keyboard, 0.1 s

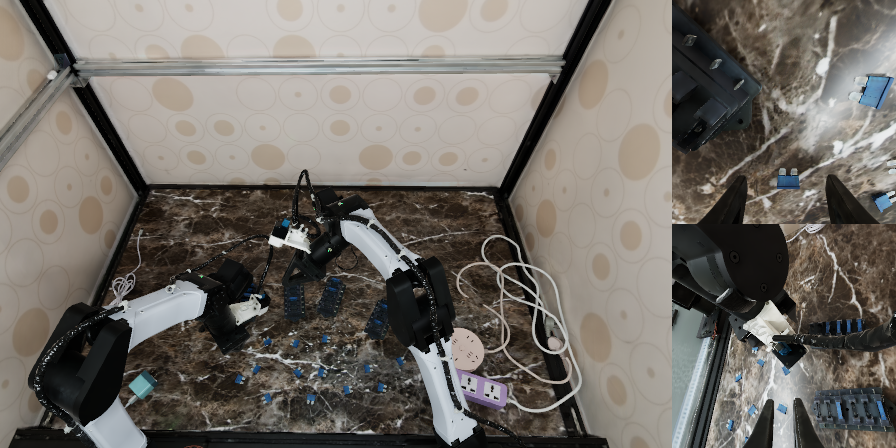R -115 771 448, -75 57 -35, -4 48 87, 15. L -255 902 365, 1 100 3, 63 2 -78, 56. Camera 929, -1 79 62, 100 1 0

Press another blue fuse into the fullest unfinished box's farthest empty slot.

L> a1 f3 s1 k1 x11
